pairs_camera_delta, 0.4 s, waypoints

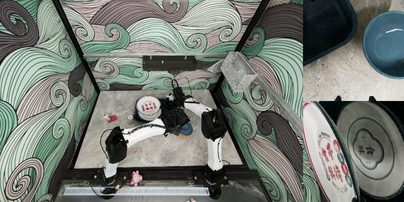R 75 48 960, -75 26 61, 61 64 48, 4. L 139 171 797, 21 21 95, 87 41 -28, 31. Camera 884, 0 -65 -76

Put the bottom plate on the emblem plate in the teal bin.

R: position x=+4 y=+30 z=+32 rotation rx=-0.5 ry=+0.2 rz=+0.8 grip=-4 | L: position x=+0 y=+1 z=+0 rotation rx=-0.2 ry=+0.0 rz=+0.1 grip=+1
